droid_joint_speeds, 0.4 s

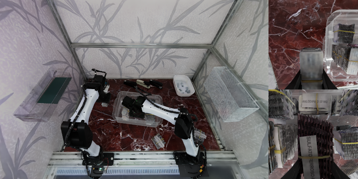R joints 57 122 108 -69 14 65, 271 47 107, 27 -2 -96, -14 -99 -2, 48. L joints -4 90 86 -68 1 3, 343 274 187, 30 -4 -95, -14 -99 0, 36. Camera -120 76 883, 63 -1 -77, -1 -100 1

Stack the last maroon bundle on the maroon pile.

[0.01, 0.00, -0.01, 0.01, 0.01, 0.00, 0.95, 0.00, 0.00, 0.00, 0.00, 0.00, 0.00, 0.75]
